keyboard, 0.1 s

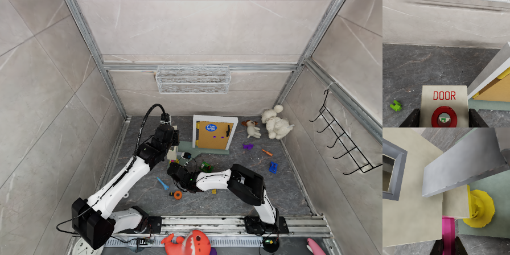R -105 822 409, -44 49 75, 71 70 -5, 14. L -98 607 479, 10 49 86, 99 -9 -6, 49. Camera 901, 0 77 64, 100 0 0

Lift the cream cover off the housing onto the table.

R> r1 x14 L> f1 w1 x43
